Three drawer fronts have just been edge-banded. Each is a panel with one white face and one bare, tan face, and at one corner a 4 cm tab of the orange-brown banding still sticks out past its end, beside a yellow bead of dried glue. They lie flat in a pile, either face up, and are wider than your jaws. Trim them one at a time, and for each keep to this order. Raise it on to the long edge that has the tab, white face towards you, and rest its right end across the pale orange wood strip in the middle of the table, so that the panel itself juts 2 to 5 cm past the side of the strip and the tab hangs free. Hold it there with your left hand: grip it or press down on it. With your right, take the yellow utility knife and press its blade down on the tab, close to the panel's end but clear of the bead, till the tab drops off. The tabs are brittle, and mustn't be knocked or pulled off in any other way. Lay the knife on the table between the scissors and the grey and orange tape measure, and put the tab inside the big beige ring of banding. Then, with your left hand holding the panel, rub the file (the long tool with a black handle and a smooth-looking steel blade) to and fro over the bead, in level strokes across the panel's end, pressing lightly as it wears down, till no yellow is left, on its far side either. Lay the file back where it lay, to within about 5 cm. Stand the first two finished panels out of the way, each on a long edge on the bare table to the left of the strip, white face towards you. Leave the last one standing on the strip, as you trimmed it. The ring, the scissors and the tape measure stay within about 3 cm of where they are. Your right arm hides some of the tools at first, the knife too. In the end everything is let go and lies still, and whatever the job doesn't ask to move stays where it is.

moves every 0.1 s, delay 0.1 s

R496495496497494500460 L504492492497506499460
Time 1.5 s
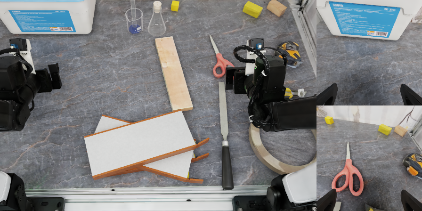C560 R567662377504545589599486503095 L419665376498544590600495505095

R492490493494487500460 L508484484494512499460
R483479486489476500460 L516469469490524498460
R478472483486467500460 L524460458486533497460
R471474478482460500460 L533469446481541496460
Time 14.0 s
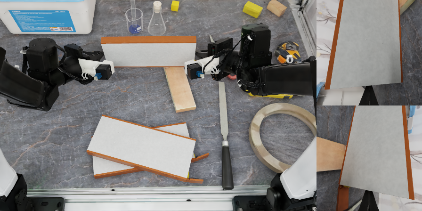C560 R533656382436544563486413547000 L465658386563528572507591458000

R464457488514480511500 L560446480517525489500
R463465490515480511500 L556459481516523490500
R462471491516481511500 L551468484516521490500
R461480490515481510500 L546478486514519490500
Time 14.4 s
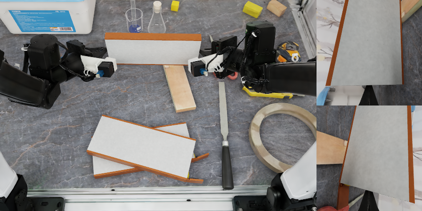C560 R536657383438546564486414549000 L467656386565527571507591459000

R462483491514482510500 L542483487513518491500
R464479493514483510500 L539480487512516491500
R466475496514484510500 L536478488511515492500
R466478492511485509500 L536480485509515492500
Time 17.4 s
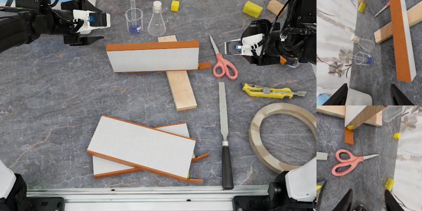C560 R563649381462572558488435575046 L466640394568555549502566425064

R567533448451518478500 L564517470449502505500
R558530452458514480500 L561512474454499505500
R540530465470509484500 L546513481465497505500
R527530479480506487500 L534515485473496504500
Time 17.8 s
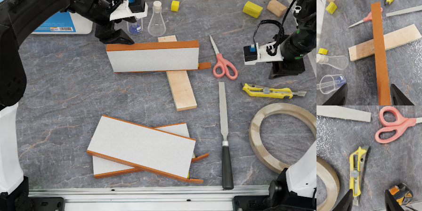C560 R582659369487598517496482598046 L488642390567573513492525403064

R517525492490504490500 L524523488482495502500
R512519500497503492500 L522527494489496501500
R510510503501503493500 L519524500495496499500
R509504507503503494500 L518522505499497499500
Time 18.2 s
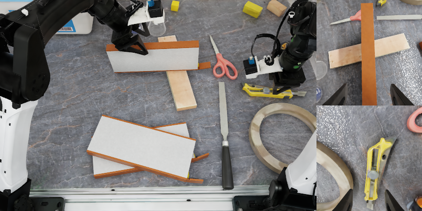C560 R587668362494600497498503600046 L497649386563577497493502400064

R509500510504503495500 L513515508501497498500
R508499510504503495500 L509507510502497498500
R508499509504503495500 L506502510502498498500
R508499509504503495500 L505501509502498498500
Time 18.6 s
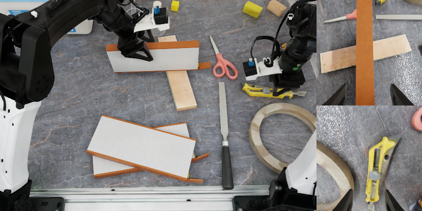C560 R587669362495600496498504600046 L500654385563577495494499400064

R507498508503503496500 L505501509502498499500
R504498506502502497500 L505501509502498499500
R502498504 L504501508
R501498503 L503499506
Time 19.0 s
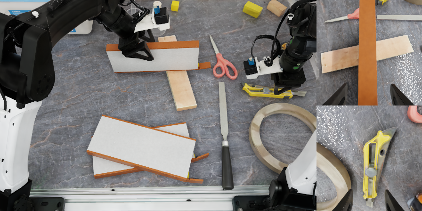C560 R589669363499600499501501600046 L501655386564577496495499400064

R500498502 L503496505
R499498502 L502495503
R499498502 L501496502
R499499502
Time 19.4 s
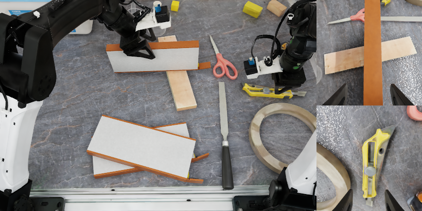C560 R589670363500600499501501600046 L502655387564576497496501400064

hold
hold
hold
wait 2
R501509500 L499500498500499500477
